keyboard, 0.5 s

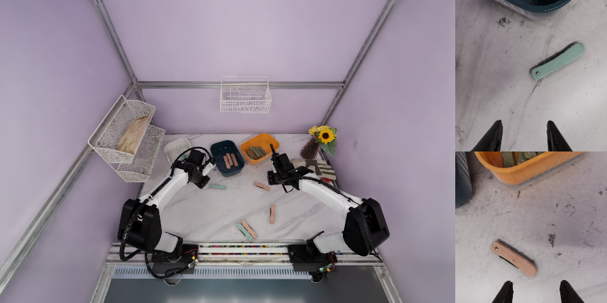R 234 765 446, -7 86 51, 99 1 12, 42. L -129 769 430, 15 93 33, 75 11 -65, 42. Camera 885, 0 78 63, 100 0 0

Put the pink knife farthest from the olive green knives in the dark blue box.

R> a8 f48 s122 k1 e11 l1 x1 L> a3 f2 s2
